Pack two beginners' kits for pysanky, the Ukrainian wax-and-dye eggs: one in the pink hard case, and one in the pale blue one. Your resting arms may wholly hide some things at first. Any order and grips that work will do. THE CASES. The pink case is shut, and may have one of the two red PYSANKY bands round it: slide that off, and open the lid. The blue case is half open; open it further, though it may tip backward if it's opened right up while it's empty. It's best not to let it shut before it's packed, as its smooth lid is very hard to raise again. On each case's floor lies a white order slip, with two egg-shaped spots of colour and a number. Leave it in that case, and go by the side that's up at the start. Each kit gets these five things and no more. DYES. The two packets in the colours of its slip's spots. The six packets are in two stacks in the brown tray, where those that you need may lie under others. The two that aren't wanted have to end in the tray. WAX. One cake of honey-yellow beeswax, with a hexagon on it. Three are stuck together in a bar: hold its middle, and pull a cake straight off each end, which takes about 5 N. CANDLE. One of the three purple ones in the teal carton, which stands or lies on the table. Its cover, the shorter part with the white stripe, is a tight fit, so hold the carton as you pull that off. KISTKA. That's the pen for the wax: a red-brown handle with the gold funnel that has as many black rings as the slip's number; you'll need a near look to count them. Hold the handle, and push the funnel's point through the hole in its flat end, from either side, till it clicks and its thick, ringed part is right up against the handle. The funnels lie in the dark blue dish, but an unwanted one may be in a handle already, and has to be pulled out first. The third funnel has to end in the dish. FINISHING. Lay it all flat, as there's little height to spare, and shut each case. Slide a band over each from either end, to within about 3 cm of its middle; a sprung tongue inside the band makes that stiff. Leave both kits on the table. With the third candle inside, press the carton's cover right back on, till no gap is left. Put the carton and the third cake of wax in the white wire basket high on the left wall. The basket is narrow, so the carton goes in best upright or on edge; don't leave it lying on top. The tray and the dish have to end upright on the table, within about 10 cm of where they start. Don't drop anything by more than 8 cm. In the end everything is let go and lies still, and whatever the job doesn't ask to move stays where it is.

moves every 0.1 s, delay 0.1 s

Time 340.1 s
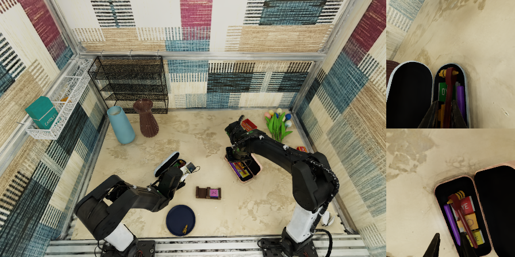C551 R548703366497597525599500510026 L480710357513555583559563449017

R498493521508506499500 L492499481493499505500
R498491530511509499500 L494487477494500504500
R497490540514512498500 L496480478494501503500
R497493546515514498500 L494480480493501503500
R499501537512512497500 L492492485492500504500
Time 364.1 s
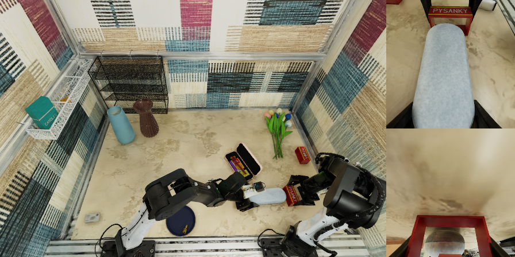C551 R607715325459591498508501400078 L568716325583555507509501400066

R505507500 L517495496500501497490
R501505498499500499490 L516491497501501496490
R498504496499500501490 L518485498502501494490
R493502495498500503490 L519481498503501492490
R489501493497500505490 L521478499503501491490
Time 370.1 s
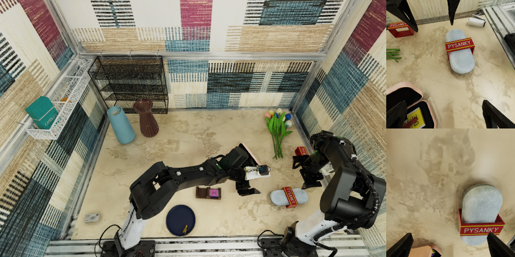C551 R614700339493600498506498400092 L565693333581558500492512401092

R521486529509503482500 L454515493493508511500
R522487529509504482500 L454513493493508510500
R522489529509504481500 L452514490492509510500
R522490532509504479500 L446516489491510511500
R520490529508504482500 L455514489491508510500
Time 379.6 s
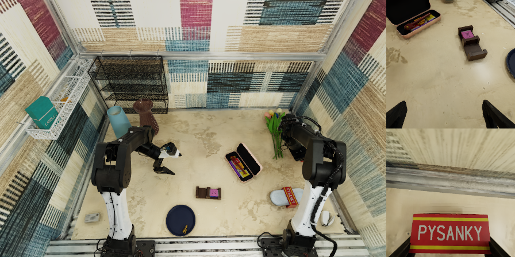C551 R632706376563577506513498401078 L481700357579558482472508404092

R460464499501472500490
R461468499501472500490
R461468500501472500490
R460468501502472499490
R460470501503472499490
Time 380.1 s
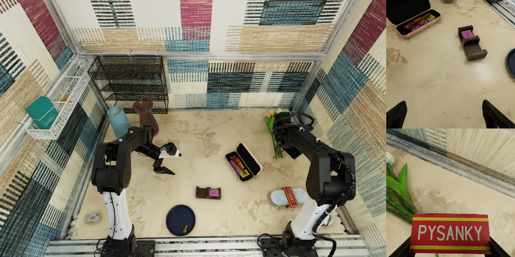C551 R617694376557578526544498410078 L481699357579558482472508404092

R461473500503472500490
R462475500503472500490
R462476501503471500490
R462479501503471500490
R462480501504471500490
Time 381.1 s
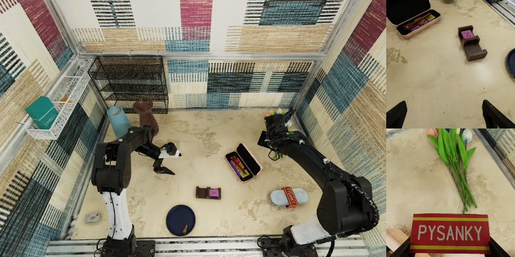C551 R590684375528579554590498456078 L481699357579558482472508404092

R460485501506470501490
R460486501506470501490
R460486501506469501490
R461487500507470501490
R460487499507469502490
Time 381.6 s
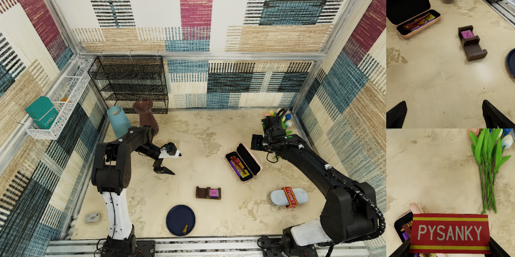C551 R578683374509580559599499488078 L481699357579558482472508404092

R459487499507469502490
R459486499507469502490
R458487499508469502490
R457489499508469503490
R455491499508469503490
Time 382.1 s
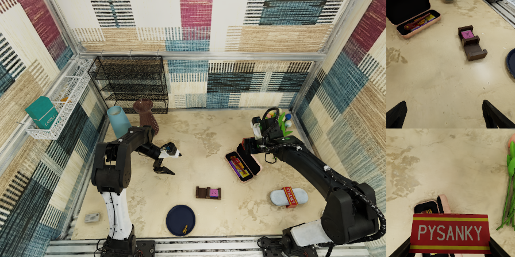C551 R566683373489580558598499520078 L481699357579558482472508404092

R455494499507469503490
R453498499506469502490
R452501499506469502490
R450500500507469503490
R448497502508470504490
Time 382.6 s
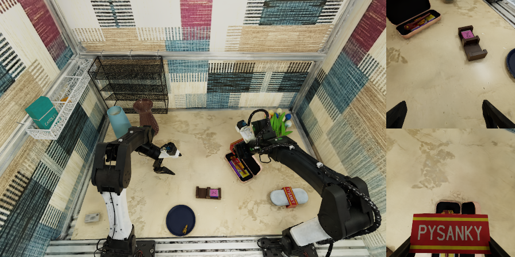C551 R552687371470581551586501551078 L481699357579558482472508404092

R446497504509470505490
R444498504509471505490
R456495504509477506490
R458498502508479506490
R457500502508480506490
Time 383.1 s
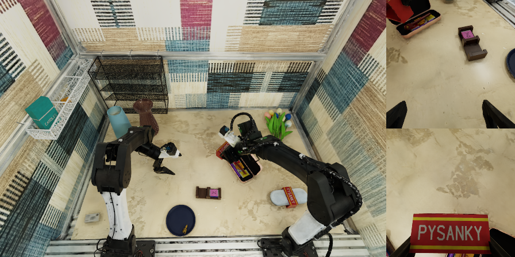C551 R537693371456581539568501573078 L481699357579558482472508404092

R455503502507480505490
R452507500506479505490
R453508500506479505490
R459503500506482506490
R459502501507482506490
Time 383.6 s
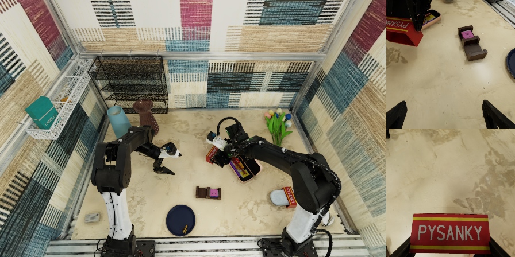C551 R524701370449581529552502585078 L481699357579558482472508404092

R460501502507483507490
R465497503507486507490
R470500502506488507490
R475501501506490507490
R476500502506491507490
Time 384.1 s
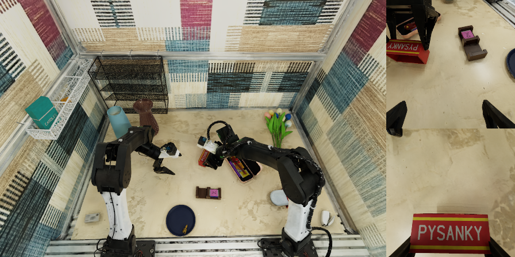C551 R515707370445580523541502591078 L481699357579558482472508404092

R480501501505492506490
R483499500504493506490
R486498500504494505490
R487499499504495505490
R487499498503495505490
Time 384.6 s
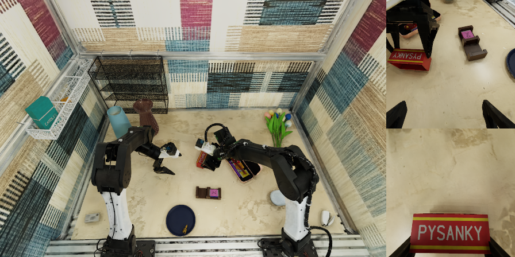C551 R513711370444580522538501592078 L481699357579558482472508404092

R488501497503495505490
R490504495502495504490
R491502495502495504490
R491501494501495504490
R491500494501495504490
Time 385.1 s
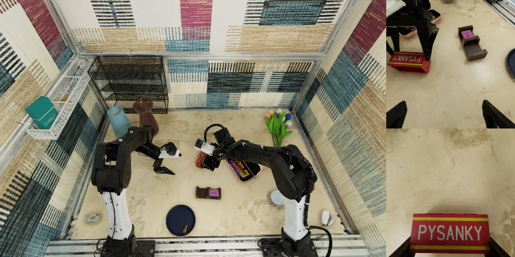C551 R512713371443579523538500593078 L481699357579558482472508404092

R491499494501495504490
R491499494502495504490
R491498494502495504490
R492498494501496504490
R494497496501497503490
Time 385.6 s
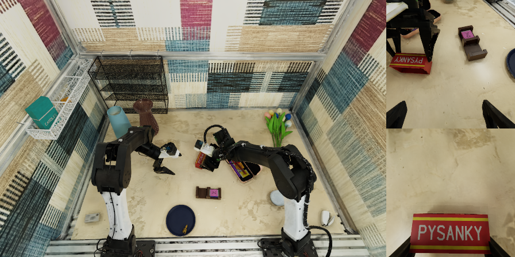C551 R511713370442578522536501593078 L481699357579558482472508404092

R497497499
R499498500
hold
hold
hold
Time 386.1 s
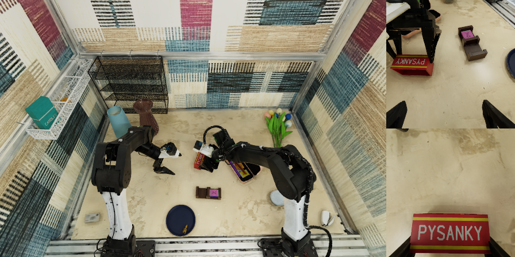C551 R510713370439577521534501594078 L481699357579558482472508404092

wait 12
R501500500
R501501500
R501501500500500500515
R500500501500500500515
R500499501501500500511
hold
R501500501
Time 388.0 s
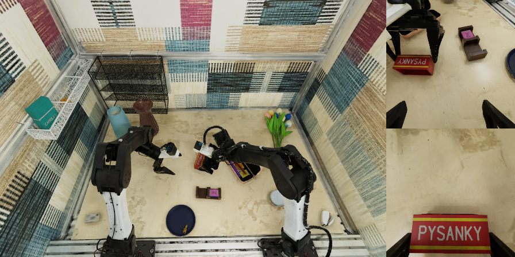C551 R510714369440577521534501594092 L481699357579558482472508404092

R501501500500500499500
R504497497499500499500 L504501504499499500500
R506494496498500498500 L507501507
R512483494497501498500 L516501515499498500500
R517472494497502498500 L523502521
R524463497498504498500 L530506523
R529460500498507497500 L532510522
R529465501497507497500 L528513519496499500500
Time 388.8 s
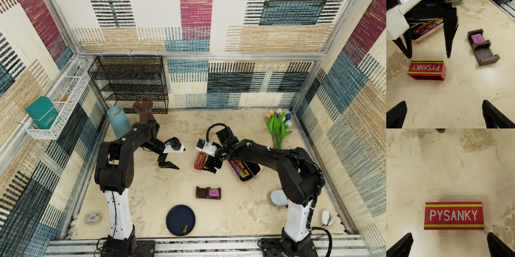C551 R514706367441578520536503593092 L487697363579559484473511404092

R530467503497509497500 L524512517497499500500
R531467504497510497500 L521511516
R533465505497511497500 L520511515
R526471505498509498500 L516512512
R528473506498511498500 L514513509497500500500
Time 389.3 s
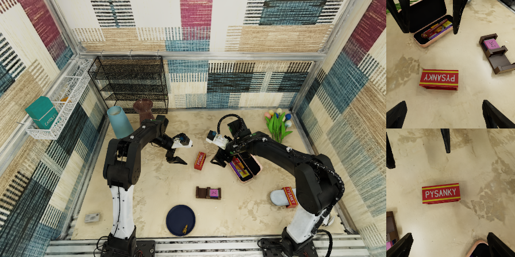C551 R526693368445580525545503589092 L495697369579559485473511404092

R532475507498513498500 L514513508
R538472508498515497500 L514512509498501500500
R530474508499512498500 L513512507
R533477509500513498500 L511512505
R537483508499515498500 L509513503
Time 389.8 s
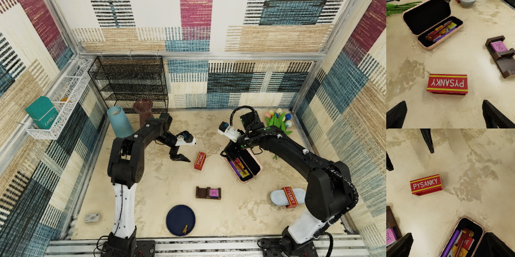C551 R538685371451581532558503582092 L498697372579559485473511404092

R540486508498516497500 L509514503
R545489509498518497500 L508514503
R546492509498518497500 L507514502
R542494508499517497500 L506513502
R543498508499516497500 L506513501
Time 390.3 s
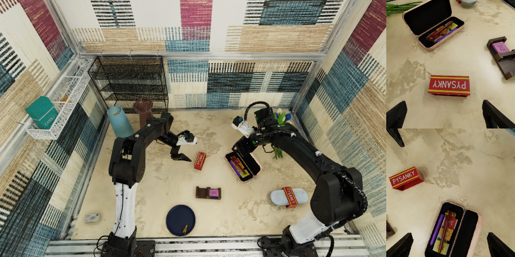C551 R553682374461583539572502569092 L499697372579559484473511404092

R544503507499515498500 L506513501
R546508506498515498500 L505511501
R534508504498511498500 L503506501
R531509506499509498500 L501501502
R533512507500509498500 L500498502
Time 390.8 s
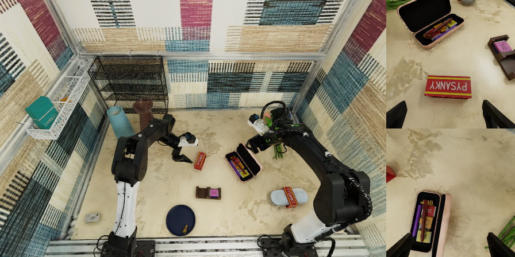C551 R569683377470585544583501555092 L501701372579559482473508404092

R538516507499509498500
R541522510500510498500
R539525512501509498500
R527524511501506498500
R517533507499504498500
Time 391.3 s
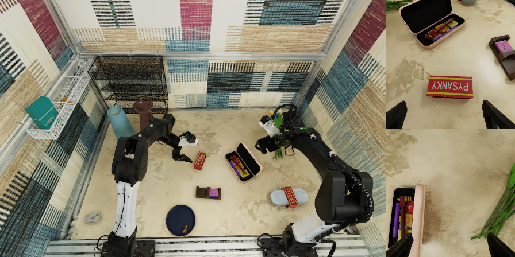C551 R583688378477585548590500544092 L501701373579559483473509404092

R510540504498503499500
R502543498496502499500
R497540496496502499500
R490524496498502499500
R482512496
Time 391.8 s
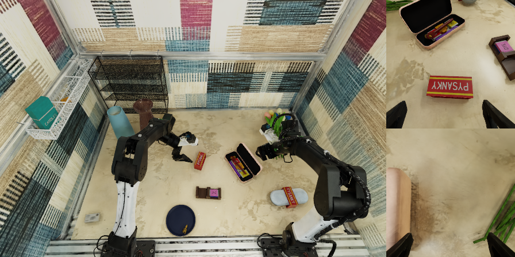C551 R585701376479587545591500542092 L501701373579559483473509404092

R479505496
R479501494
R479499493501503500500
R479498493502504501500
R480501493502504501500
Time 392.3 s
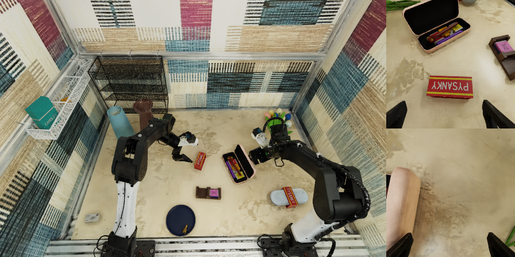C551 R576703373479587544590500543092 L501701373579559483473509404092

R480504493501504501500
R480506494502503501500
R480506496502503501500
R480504498505503502500
R479500501508502503500
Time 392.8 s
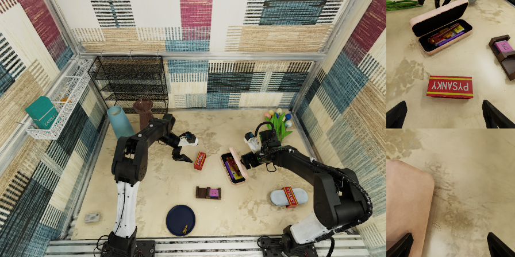C551 R567706369478587545590501543092 L501701373579559483473509404092

R485496493514502506500
R492492486518503508500
R498489478521504509500
R498486480523503510500
R497486491519503508500
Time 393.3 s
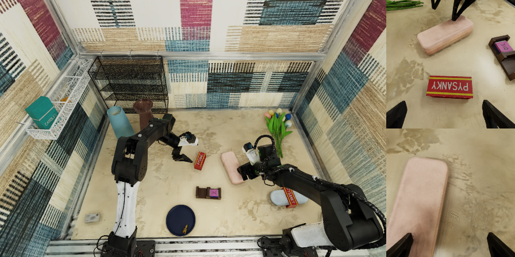C551 R562709358473578556590501543092 L501701373579559483473509404092

R497487495517503507500
R497488497515502506500
R498491493513502506500
R499492496510502505500
R499492499508502504500
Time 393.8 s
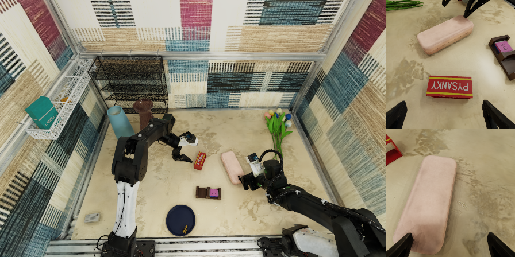C551 R562708351468567567590500543092 L501701373579559483473509404092

R499493499507502504500
R499494498507502503500
R500496497506502503500
R500495499505502502500
R500495499505502502500
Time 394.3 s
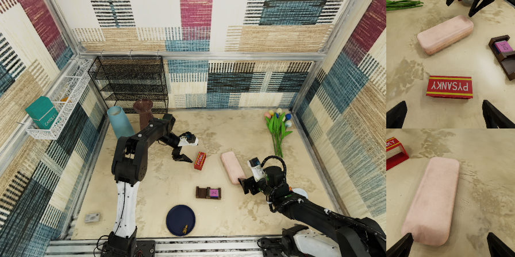C551 R562708347466562571590500543092 L501701373579559483473509404092

R500496499505502502500
R500497500504502502500
R501497502503502502500
R500495505503502502500
R500495505502502501500
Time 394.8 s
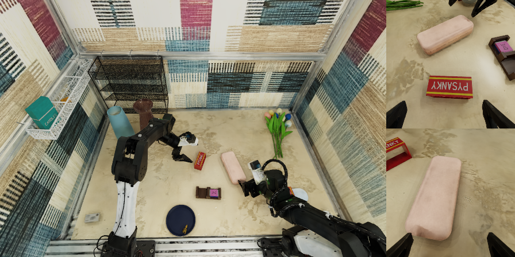C551 R561708346465559572590500543092 L501701373579559483473509404092

R501496504
R501496504
R500496504
R500496503
R499496503
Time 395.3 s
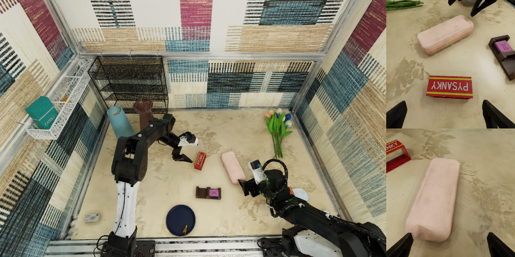C551 R562708346466559573591500542092 L501701373579559483473509404092

R499497502
R499497502
R499497502
R499498502
R499497502
R499498502
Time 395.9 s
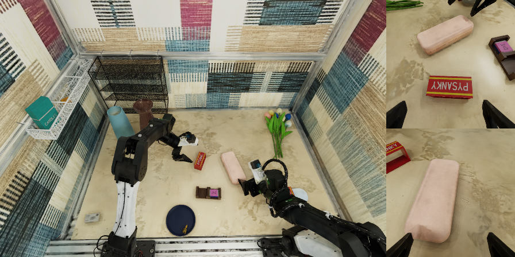C551 R561707346466558574591500542092 L501701373579559483473509404092

hold
hold
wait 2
R501496503503504502500 L501503499
R501490507507508505500 L502507498499501500500
R495489504510511508500 L505513497498502500500
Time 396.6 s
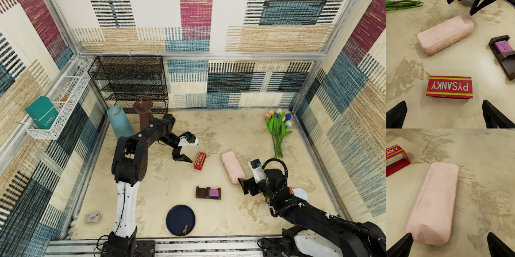C551 R561706347466556575591500541092 L501701373579559483473509404092

R491493498510512509500 L508520496497503501500
R487504490507510508500 L512526495496504501500
R487510488504509507500 L514528496496504501500
R492517494500508503500 L513523498497504501500
R498520500498508500500 L510518500498503501500
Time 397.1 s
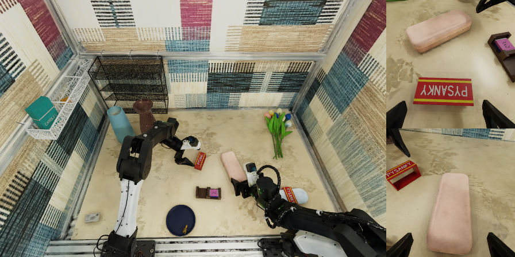C551 R552706345466547581593504536092 L504708371578559477470502405092

R504516504498507499500 L507512501
R503512506498506498500 L504508500
R501507508499504498500 L503506499
R500507508498503498500 L503507500
R502508506498503498500 L504507499
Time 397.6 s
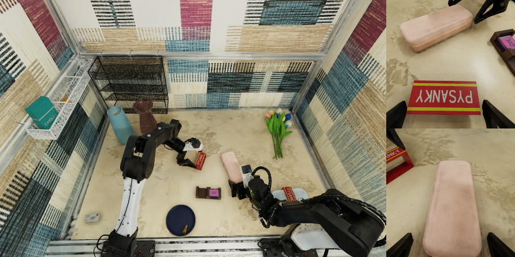C551 R552712346472552581595503531092 L505711371577559475468501405092

R503508504497502498500 L503507500
R503509504497502497500 L503507499
R503510504497502497500 L502507499
R504511502496502497500 L502507500
R506511501497502497500 L502507499
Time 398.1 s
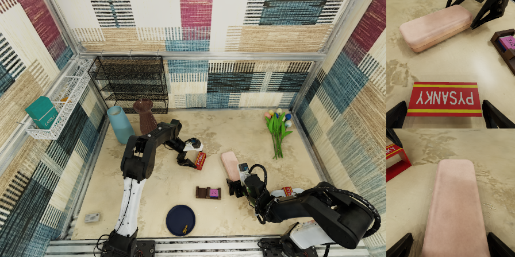C551 R550714348474555579595502531092 L506711371577559475468501405092

R506508501497502497500 L501506499
R506508500497502497500 L501504499
R506506500498502498500 L500502499
R507507499498502498500 L499502499
R508508498497502497500 L499502499
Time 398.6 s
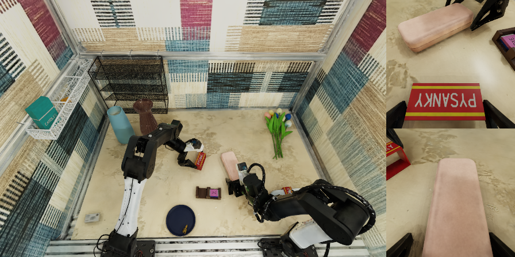C551 R549715349474556579595501530092 L507712371577558475467502405092

R507507498498502498500 L499502499
R506506498498502498500
R505505498
R504504498
R503504498
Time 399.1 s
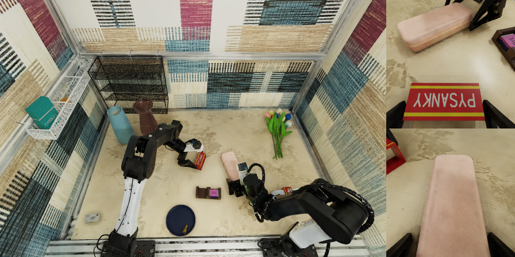C551 R551716349476557579596501529092 L507713370577558474467501405092

R502503498
R501502498
R501502498
R501501498
hold
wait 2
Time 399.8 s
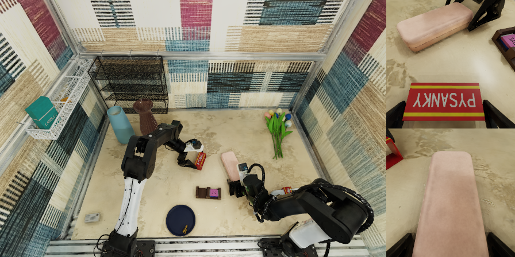C551 R551717349477558578596500528092 L507713370577558474467501405092

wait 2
R500499500500500500493 L500500500499500500493
R499499500500500500493 L500500500499500500493
R499499501501500500486 L500500500500500500486
R499498501501500501486 L500498500500500500486
R500498502501500501486 L500497501500500500486
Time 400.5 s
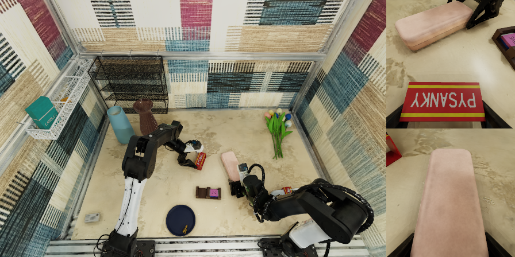C551 R552717348477559578596500528077 L506714370577558474467500405080

R499498501501500501486 L500497501500500500486
R498498501501499501486 L500497501500500500493
R498498501501499501493 L500497501500500500493
R499498501501500501493 L500497501501500500493
R497498497499497499493 L500498502
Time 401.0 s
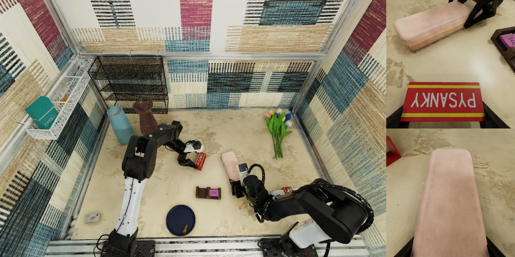C551 R552717348477558578596500528070 L506713370577558473467500405078

R496498494497494497490 L500498502
R493487496498489499490 L500498502
R490476499500484500490 L500498502
R490476503502480500490 L500498501
R490479506503476500490
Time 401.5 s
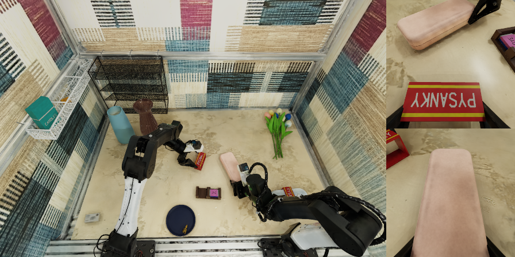C551 R552714347471560575593500535070 L506713370577559474467500405078

R489486506503473500490
R488488504503471500490
R485486504504468501490
R484485505505467501490
R485487505504467501490
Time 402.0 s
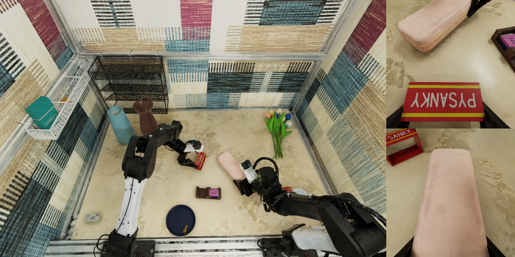C551 R554713349455561565583501556070 L506713370577559474467500405078

R486490502503466501490
R487493500503466501490
R487494498502466502490
R487494498502466502490
R488494499503467503490
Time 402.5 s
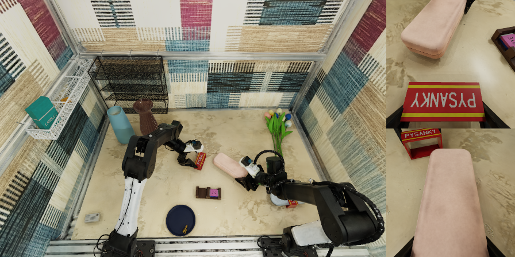C551 R554713352438562549561499579070 L506713370577559474467500405078

R488495504503472503490
R488497506503476504490
R488497506502481504490
R488498501501486505490
R488500497500490505490
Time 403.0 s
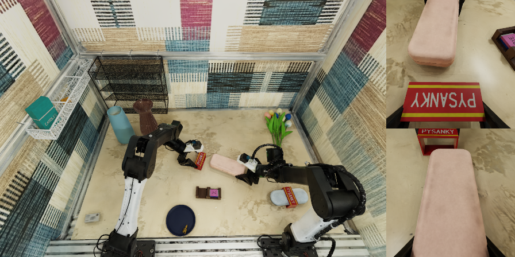C551 R553714357429561534540496591070 L506713370577559474467500405078

R488501494499492506490
R488502495498493506490
R488500497499494506490
R488500497499494506490
R488501496499494505490
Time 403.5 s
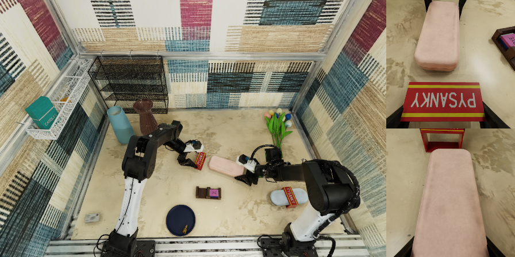C551 R552716357427561531537497593070 L506713370577559474467500405078

R489501495498495504490
R490500495498495504490
R491500494497496504490
R492499495497496503490
R492499495497496503490
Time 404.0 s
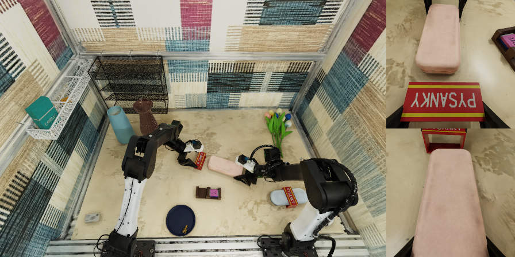C551 R551717357426560531536496593070 L506713370577559474467501405078

R493499494497496503490
R494499495497497503490
R495499496498497503490
R496498498499498502490
R498498499
